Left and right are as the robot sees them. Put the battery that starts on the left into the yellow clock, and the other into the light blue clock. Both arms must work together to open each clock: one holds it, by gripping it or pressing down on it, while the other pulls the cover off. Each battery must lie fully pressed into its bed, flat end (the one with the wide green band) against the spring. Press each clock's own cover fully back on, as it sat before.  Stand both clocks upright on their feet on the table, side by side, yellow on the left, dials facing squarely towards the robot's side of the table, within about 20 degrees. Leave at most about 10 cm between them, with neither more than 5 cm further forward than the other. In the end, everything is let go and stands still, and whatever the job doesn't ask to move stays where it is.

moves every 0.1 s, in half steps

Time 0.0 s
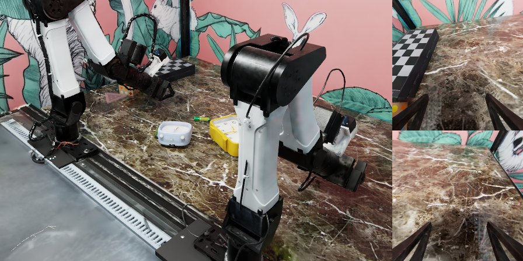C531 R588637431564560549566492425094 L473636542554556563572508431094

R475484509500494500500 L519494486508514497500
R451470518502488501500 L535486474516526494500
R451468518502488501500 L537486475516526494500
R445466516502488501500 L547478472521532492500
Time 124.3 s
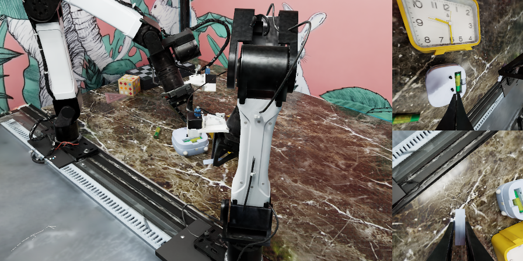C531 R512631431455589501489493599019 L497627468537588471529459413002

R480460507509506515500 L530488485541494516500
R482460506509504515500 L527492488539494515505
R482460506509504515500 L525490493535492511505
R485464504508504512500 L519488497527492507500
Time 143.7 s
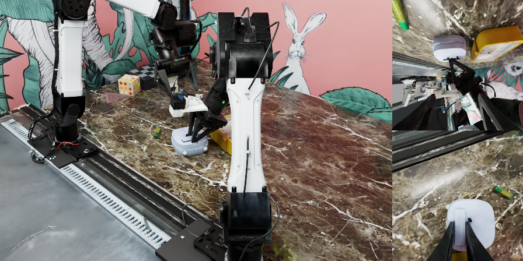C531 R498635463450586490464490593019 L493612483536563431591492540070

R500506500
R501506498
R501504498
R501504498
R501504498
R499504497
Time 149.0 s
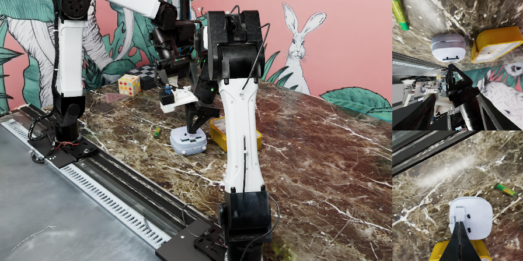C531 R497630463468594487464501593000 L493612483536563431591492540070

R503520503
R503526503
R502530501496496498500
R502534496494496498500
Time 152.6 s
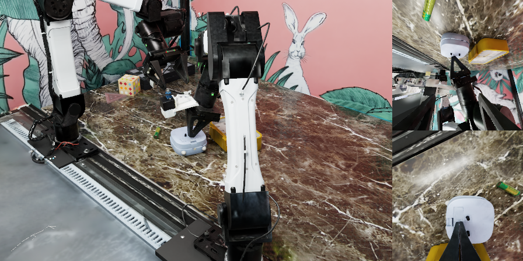C531 R497633464469594490462498593000 L487606485544564438581502559070

R499430502517516505514 L486500496495492507500
R500434500515530511512 L487502494496494505500
R499438497513544514520 L487502494498496504500
R495438507516552518510 L489500495
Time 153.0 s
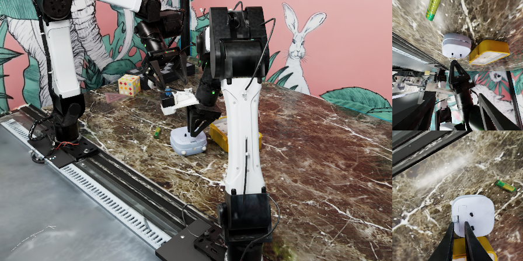C531 R498630461468594494472496596020 L487607485544565438579505561070

R495440511517556520517 L492498499
R494442515517558520512 L496498500
R491448516517558520518
R491454516519558521512
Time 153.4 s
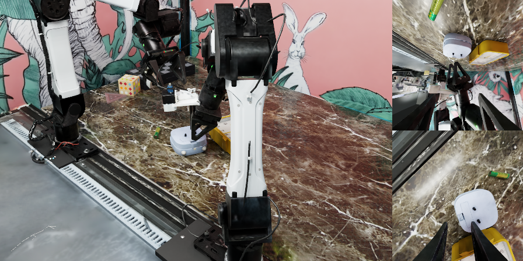C531 R499629458464593504497495600042 L486607485544565438579505562070

R493458517518558523518
R495458517520558524512
R495456522520558524518
R495456522523558523512
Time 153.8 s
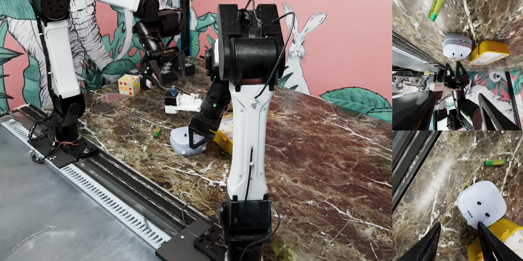C531 R500631455462591514524495597065 L486607485544565438579505562070

R493456525523558523518
R496456524523558523512
R496456529523558523518
R498458530524558521512
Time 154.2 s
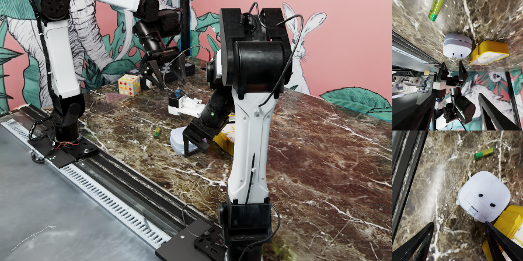C531 R500633452462589525548496587088 L486607485544565438579505562070

R499460532524558519508
R503462534523558518500
R499462537524558519500
R497462538524558519500
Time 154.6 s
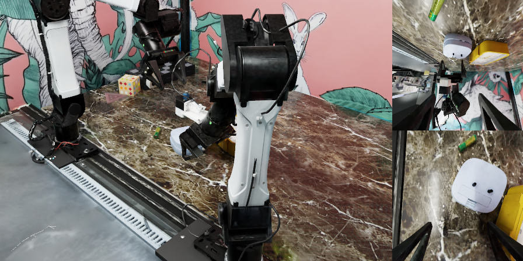C531 R501636450466587535570499571093 L486607485544565438579505562070

R495462537525556517500
R496460540525554517500
R496454544527544514500
R497454542526544516500
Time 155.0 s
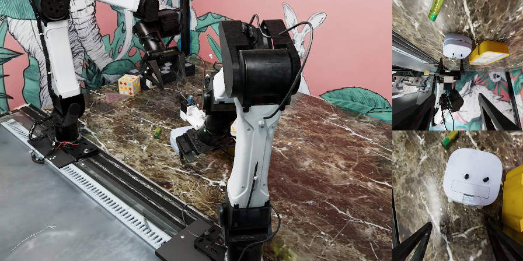C531 R502639450472586543584500554093 L486607485544565438579505562070

R497454542528546516500
R497454538527538514500
R496448540526528511500
R494442543527518509500
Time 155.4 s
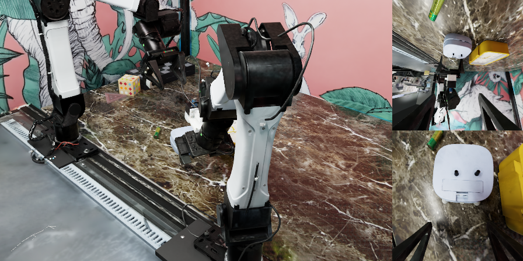C531 R502641450478585547592501540093 L486607485544565438579505562070

R493440541527510509500
R491442537525506508500
R491444535523504508500
R492454529519504506500
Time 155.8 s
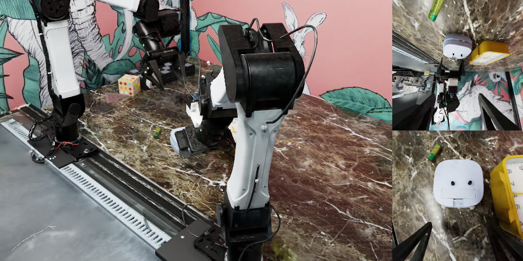C531 R502636453478581553593501537093 L486607485544565438579505562070

R493468521514502504500
R496482515508500501500
R498488510
R499492506
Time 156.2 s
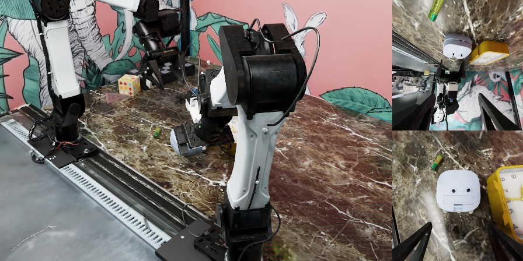C531 R501634454477579557593501537093 L486607485544565438579505562070

R499494506
R500496504
hold
hold
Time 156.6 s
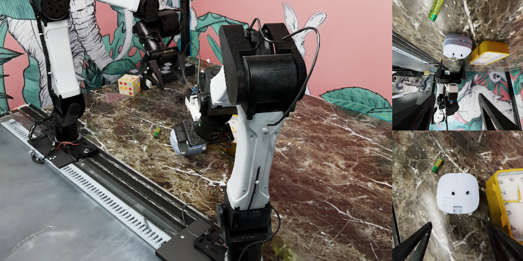C531 R501633455477578558593501537093 L486607485544565438579505562070

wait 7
R494510508
R489518519
R484526528500500500500
R482526532
R484516526
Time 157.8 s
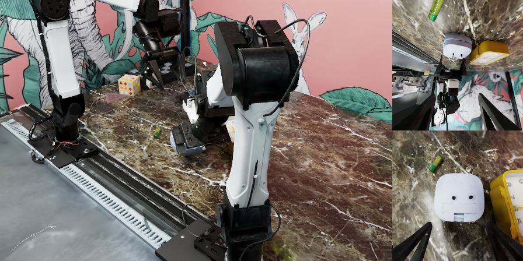C531 R499637458477580556593500538093 L486607485544565438579505562070

R489508526506502502500
R490506524505502504500
R489510521
R489512521
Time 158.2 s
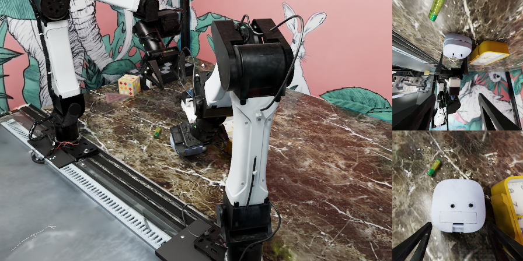C531 R498638461477579557593500538093 L486607485544565438579505562070

R488512519
R488512519
R489510515
R492508509
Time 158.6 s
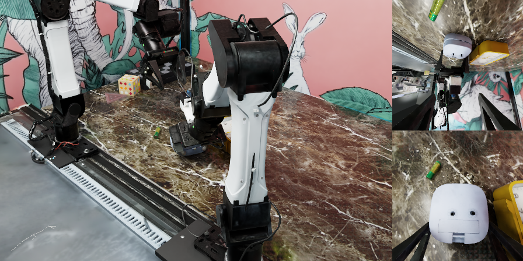C531 R497639464476578558593500538093 L486607485544565438579505562070

R496506505
R495506502
R495506502
R496506500
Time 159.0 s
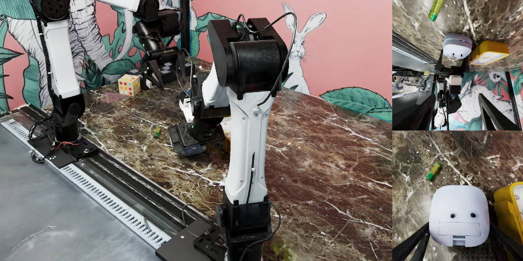C531 R497640464476578558593501537093 L486607485544565438579505562070

R498506499
R500504500500500500493
R501502498500500500493
R499502497500500500486
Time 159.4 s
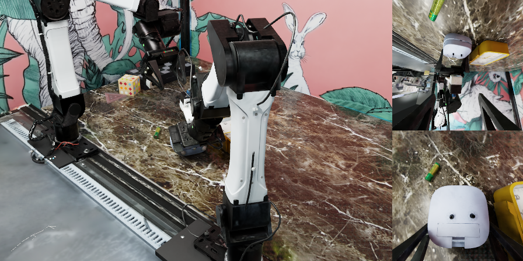C531 R497640465477578558593501537091 L486607485544565438579505562070

R499502497500500500493
R499502497498500499493
R501502498498500499493
hold
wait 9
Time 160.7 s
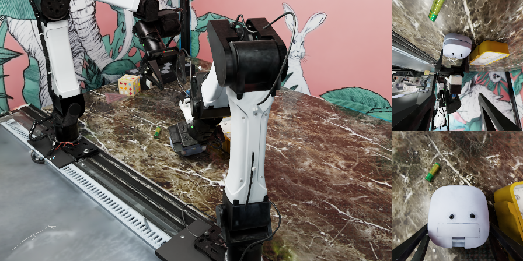C531 R497640465477578558593501537091 L486607485544565438579505562070

hold
hold
R501484498
R501466498
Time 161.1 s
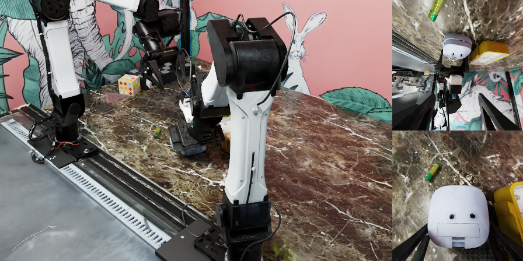C531 R497640465477579557593501537091 L486607485544565438579505562070

R510458472502498494490
R519450445506498492490
R520448439512496483490
R518458443510494476490
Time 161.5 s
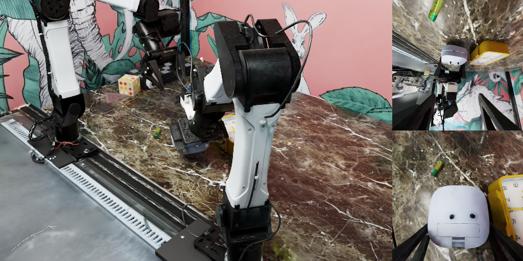C531 R498633457479579558593497537091 L486607485544565438579505562070

R512470457511492465490
R510478467511492459490
R508480475514492452490
R512478483515492450490
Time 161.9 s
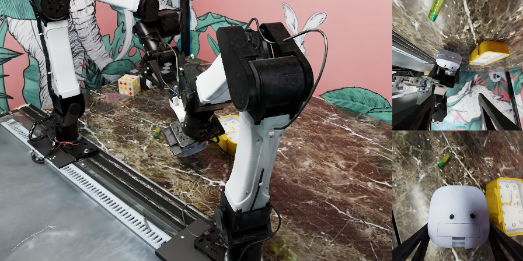C531 R497631452490580559588479543091 L486607485544565438579505562070

R514476487517494446490
R517472490518496447490
R516466494520496448490
R516460498522496449490
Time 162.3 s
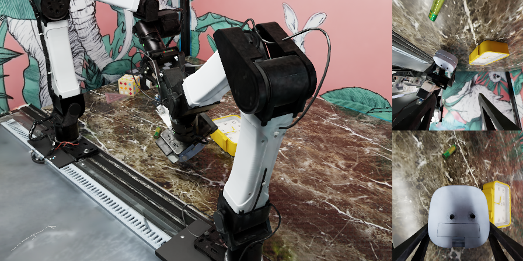C531 R496630448506578562576456548091 L486607485544565438579505562070

R517458501523496447490
R516456503523496447490
R517456505523498447490
R518458508523498447490
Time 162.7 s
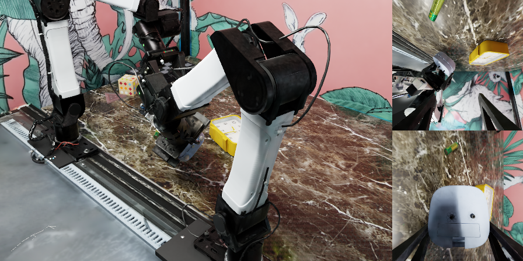C531 R495628446520571568559436549091 L486607485544565438579505562070

R520462513523498447490 L515506485500508500500
R523464518523498447490 L530514471500518500500
R526466526523496447490 L543520462500526500500
R525468528524496449490 L549522467501528498500
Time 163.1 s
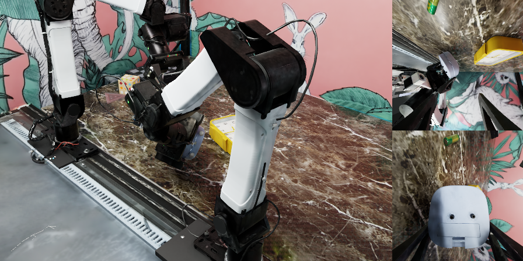C531 R497626448533560573537421549091 L488609479537565433584507554070

R522470525522498464490 L542514483502520496500
R521476518519498467490 L538510488502518494500
R519478517518500468490 L535510489502518494500
R520480515517500470490 L534512486502518496500
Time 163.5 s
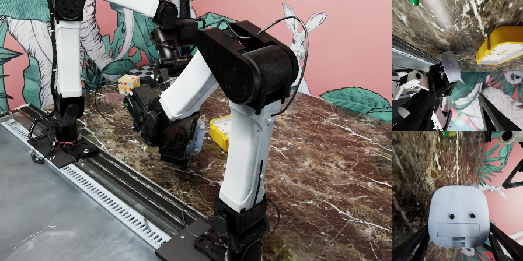C531 R498626450539551576522414546091 L493610476531565430589506545070

R519482512517500475490 L528514486501516498500
R520480513517500470490 L517508492500510500500
R521478518519498465490 L512506498
R519478517519498467490 L508504501
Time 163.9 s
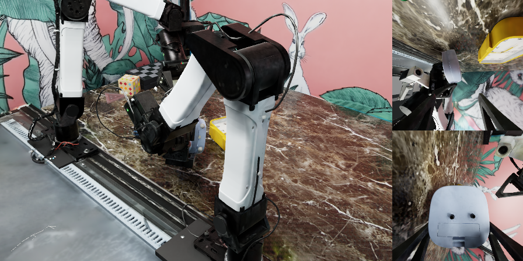C531 R500626452543543580507411544091 L495611474528565429591505541070

R521476518519498465490 L508504501
R522472520521500466490 L508504501
R523470518522502470490 L508504501
R520470513519504480490 L508504501
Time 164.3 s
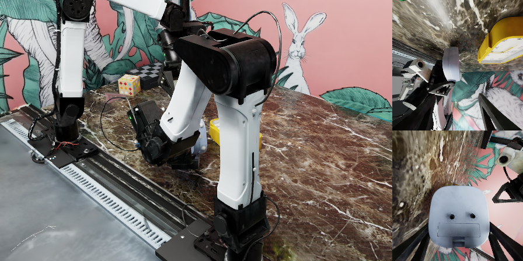C531 R500627454544533583489410541091 L496611475528565429591505540070

R516466509517506490490 L504502502
R517466505517508496490
R519476502513508499490
R520480500511508500490
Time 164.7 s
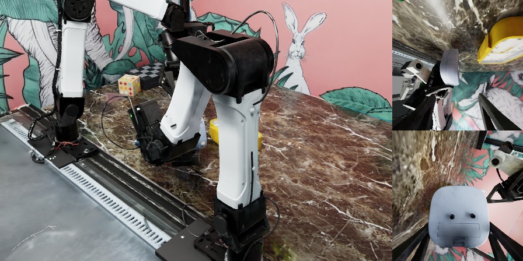C531 R500625455544528585486409538091 L496612475527564429592505540070

R520484498509508499490
R518486499508508501490
R512488498506506501490
R504490500506504502490
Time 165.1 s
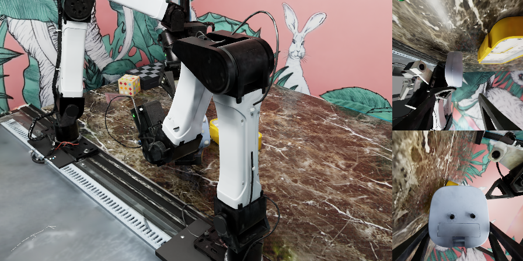C531 R502624455547526584486408536091 L496612475527565429592505540070

R502494501
R500496500
hold
hold
hold
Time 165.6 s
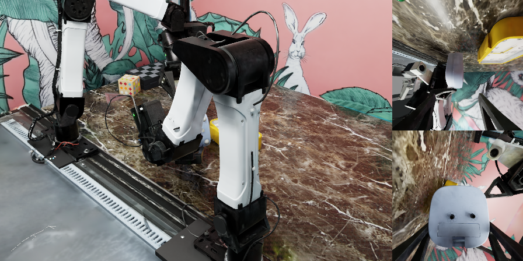C531 R502623455548525584487407535091 L496612475527565429592505540070

hold
hold
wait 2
L500510489499500497500
L501518478
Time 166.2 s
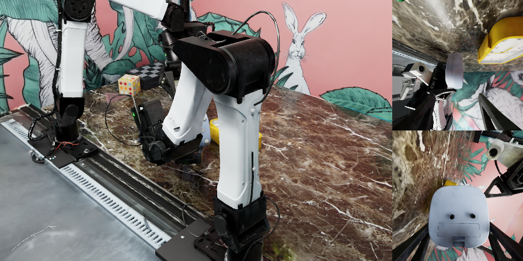C531 R502623455548525584487407534091 L496612474527565429592505540070

L502526470498498495500
L502526464498496495500
L507518468499496491500
L516506474500496489500
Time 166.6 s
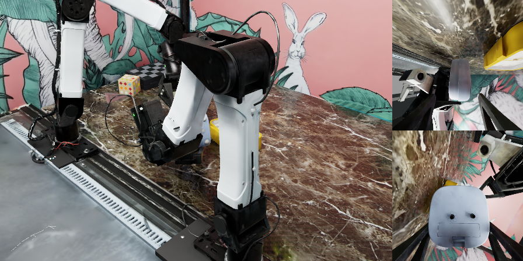C531 R503623455548525584487407535091 L496618469526565428592507539070

L518502479498496488500
L513498486498496490500
L508498486499496493500
L507498483498496495500
